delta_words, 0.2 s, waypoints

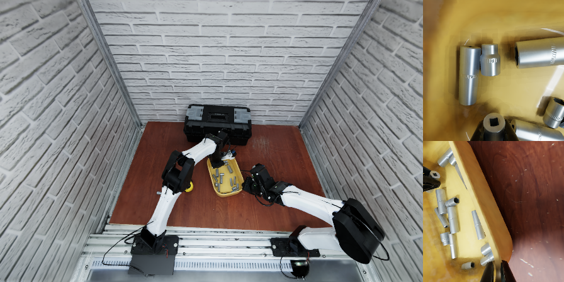R 178 820 374, -36 80 47, 85 49 -18, 7. L 41 860 514, 11 99 7, 29 3 -96, 16. Camera 891, 1 78 63, 100 -1 0

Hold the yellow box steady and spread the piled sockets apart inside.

R right 1 down 2 near 2 tipnear 1 cw 1 close 5 L left 2 down 5 away 2 tipaway 0 close 14
